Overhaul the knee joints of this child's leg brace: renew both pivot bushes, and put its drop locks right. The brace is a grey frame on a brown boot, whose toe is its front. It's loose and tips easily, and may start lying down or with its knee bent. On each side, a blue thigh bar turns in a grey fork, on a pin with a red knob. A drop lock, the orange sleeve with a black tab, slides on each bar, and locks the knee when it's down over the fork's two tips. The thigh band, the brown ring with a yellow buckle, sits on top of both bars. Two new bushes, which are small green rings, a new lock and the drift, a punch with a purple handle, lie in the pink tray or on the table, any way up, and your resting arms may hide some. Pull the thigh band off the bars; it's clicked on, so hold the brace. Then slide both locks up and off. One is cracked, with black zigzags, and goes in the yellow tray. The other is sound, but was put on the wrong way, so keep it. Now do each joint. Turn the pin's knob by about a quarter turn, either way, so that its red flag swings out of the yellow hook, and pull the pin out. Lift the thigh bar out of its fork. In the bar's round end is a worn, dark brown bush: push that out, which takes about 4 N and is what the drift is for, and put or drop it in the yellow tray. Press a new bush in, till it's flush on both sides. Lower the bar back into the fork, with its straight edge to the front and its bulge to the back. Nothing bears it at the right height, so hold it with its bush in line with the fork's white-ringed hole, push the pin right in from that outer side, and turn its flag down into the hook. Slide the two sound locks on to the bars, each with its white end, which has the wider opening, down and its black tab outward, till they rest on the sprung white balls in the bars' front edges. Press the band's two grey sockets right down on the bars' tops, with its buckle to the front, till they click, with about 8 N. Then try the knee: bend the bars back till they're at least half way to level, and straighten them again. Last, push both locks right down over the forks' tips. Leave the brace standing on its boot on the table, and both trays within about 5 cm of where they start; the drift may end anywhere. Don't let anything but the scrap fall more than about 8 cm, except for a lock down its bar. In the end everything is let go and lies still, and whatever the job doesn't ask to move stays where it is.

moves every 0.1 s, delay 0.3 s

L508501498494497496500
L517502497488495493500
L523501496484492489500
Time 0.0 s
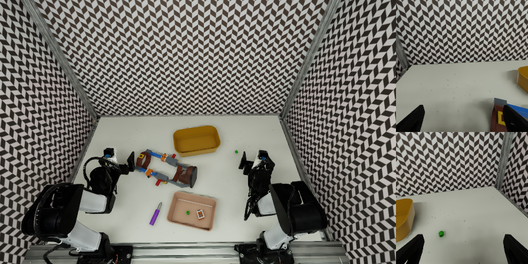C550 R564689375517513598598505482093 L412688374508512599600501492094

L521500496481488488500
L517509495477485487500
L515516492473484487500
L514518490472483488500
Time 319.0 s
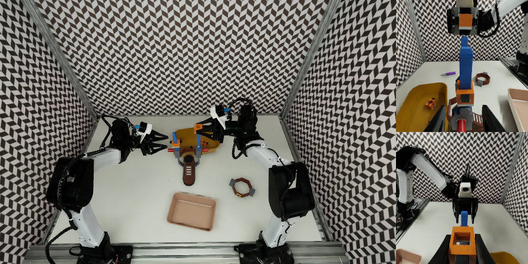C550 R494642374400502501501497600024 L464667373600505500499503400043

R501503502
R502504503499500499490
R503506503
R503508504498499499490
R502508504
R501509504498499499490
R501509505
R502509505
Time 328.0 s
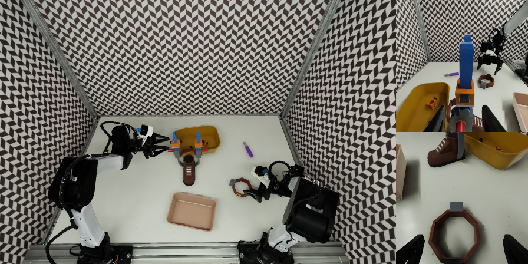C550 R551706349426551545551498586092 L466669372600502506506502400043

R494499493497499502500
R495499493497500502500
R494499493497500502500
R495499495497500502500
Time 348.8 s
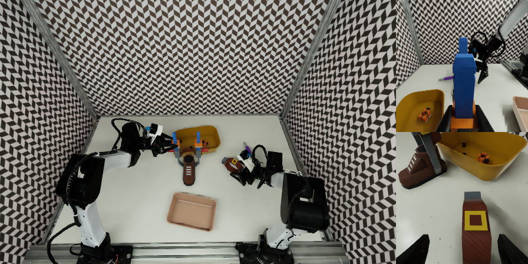C550 R540706368431553550561504579080 L475669372600502499499503400025

hold
hold
hold
hold
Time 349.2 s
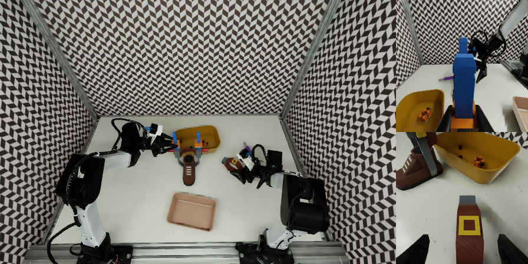C550 R540705369433552553562500579080 L475669372600502499499503400025

R501498503501501500500
R503497506502502500500
R499498501502502500484
R494501496501502500484
R490503491500501501491
R488503489
R489501491502500500500
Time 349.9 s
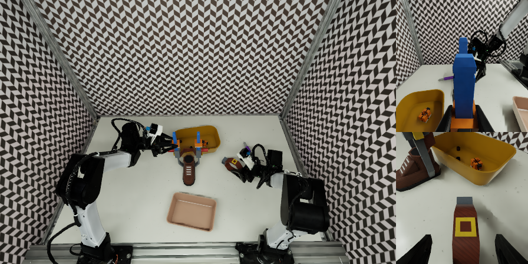C550 R540705370434552554563498578069 L475669372600502499499503400025

R489501491503499500500
R491502494504498500500
R493504496504498500500
R497508499
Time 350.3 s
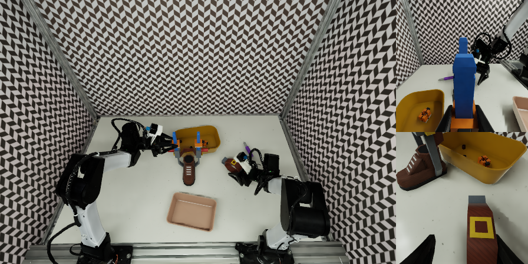C550 R537706366433552554562499578064 L475669372600502499499503400025

R500512501
R502516501500500500508
R502518500499500500508
R502519498498499500516
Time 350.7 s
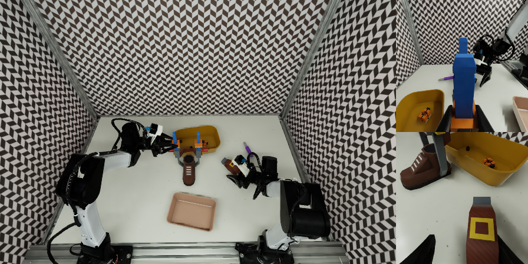C550 R535707364433550555561496579064 L475669372600502499499503400025

R502521496497499500511
R503520491497498501506
R504518487497498501500
R505513483497498501511
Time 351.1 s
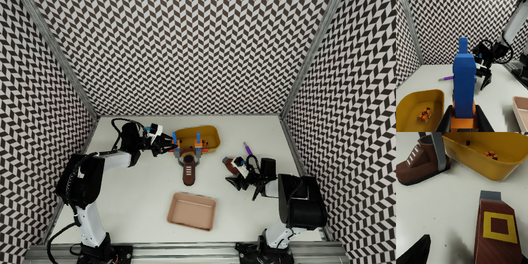C550 R535712364433551554561497579080 L475669372600502499499503400025

R504508481498497501511
R502505485499497502506
R502503485499497502500
R501501485499497503500
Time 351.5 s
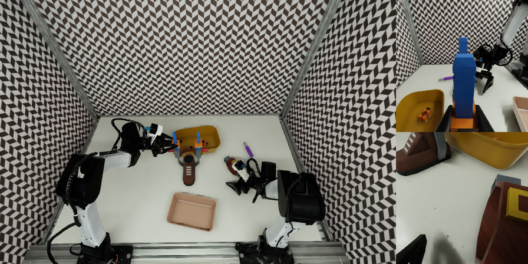C550 R536717361433553552561499579090 L475669372600502499499503400025

R501501484499497503500
R500501485498497503500
R501500487498498503500
R503500488498500503500
